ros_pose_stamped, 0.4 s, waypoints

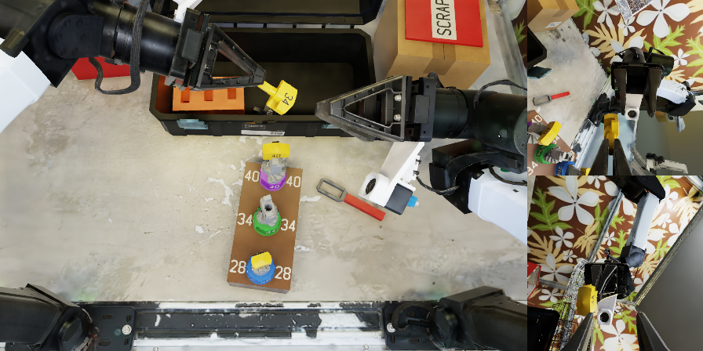R 226 -77 344, -5 99 16, -45 -16 88, 35. L 264 11 346, -10 -93 -36, -45 -27 85, 5. Camera 4 9 721, 35 -2 -94, -1 -100 2
right_pose: {position: {x: 0.2258, y: -0.0766, z: 0.3437}, orientation: {x: -0.169, y: 0.626, z: 0.744, w: 0.161}}
right_gripper: {position: 0.0352}
left_pose: {position: {x: 0.2642, y: 0.0113, z: 0.3464}, orientation: {x: 0.793, y: -0.222, z: 0.092, w: 0.560}}
left_gripper: {position: 0.0049}

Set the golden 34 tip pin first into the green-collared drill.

right_pose: {position: {x: 0.2331, y: -0.0621, z: 0.3554}, orientation: {x: -0.179, y: 0.617, z: 0.745, w: 0.179}}
right_gripper: {position: 0.0357}
left_pose: {position: {x: 0.2445, y: 0.0123, z: 0.3756}, orientation: {x: 0.763, y: -0.244, z: 0.102, w: 0.590}}
left_gripper: {position: 0.0000}
